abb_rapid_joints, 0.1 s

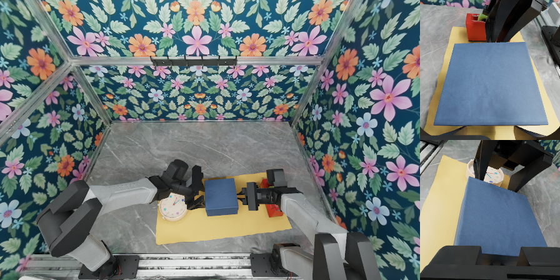R joints 2 72 29 -23 -56 -87, 236 -181 66, 20 84 -51, 93 0 36, 10. L joints -43 100 51 3 38 27, 232 -30 58, -1 -83 -56, -100 -4 7, 69. Camera -51 -58 806, 63 -1 -78, -1 -100 0
T_ROB_R: MoveAbsJ [2.1,72.1,29.2,-23.2,-55.8,-86.5], vmax, fine, tool0;
T_ROB_R: g_MoveTo 10.2;
T_ROB_L: MoveAbsJ [-42.6,99.6,50.8,3.3,37.8,27.1], vmax, fine, tool0;
T_ROB_L: g_MoveTo 68.8;

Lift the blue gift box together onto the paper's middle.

T_ROB_R: MoveAbsJ [1.3,76.5,25.0,-17.6,-59.4,-88.4], vmax, fine, tool0;
T_ROB_R: g_MoveTo 9.8;
T_ROB_L: MoveAbsJ [-44.2,102.5,47.3,16.1,37.2,24.8], vmax, fine, tool0;
T_ROB_L: g_MoveTo 69.7;
